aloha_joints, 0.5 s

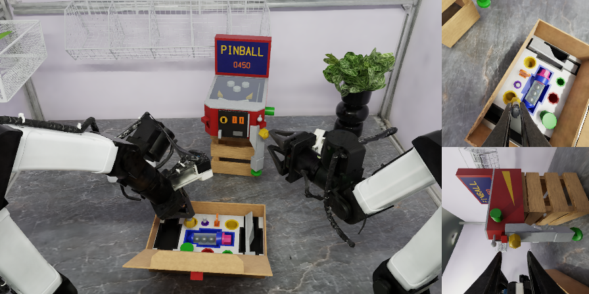R joints 24 77 18 59 -11 90, 335 -124 192, 83 56 -1, -1 0 -100, 40. L joints -35 79 45 -25 18 26, 234 73 83, 19 -52 -83, -92 -39 3, 12. Camera -357 22 678, 81 -3 -58, -4 -100 0
[-0.614, 1.385, 0.784, -0.445, 0.314, 0.461, 0.13, 0.419, 1.350, 0.314, 1.031, -0.194, 1.579, 0.45]

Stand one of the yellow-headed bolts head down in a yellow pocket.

[-0.601, 1.354, 0.719, -0.342, 0.304, 0.476, 0.00, 0.419, 1.350, 0.314, 1.031, -0.194, 1.579, 0.45]
